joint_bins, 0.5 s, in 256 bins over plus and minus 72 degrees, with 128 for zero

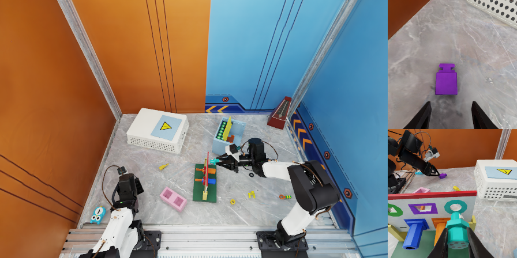R joints 16 99 42 25 -66 -28, 307 -56 141, 8 97 -21, 100 -8 -1, 26. L joints 8 48 9 -4 -13 -14, 233 378 46, 67 33 -67, 46 -89 2, 53. Camera -127 61 900, 64 0 -77, 0 -100 0

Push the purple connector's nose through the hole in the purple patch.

128 128 128 128 128 128 0 128 128 128 128 128 129 147
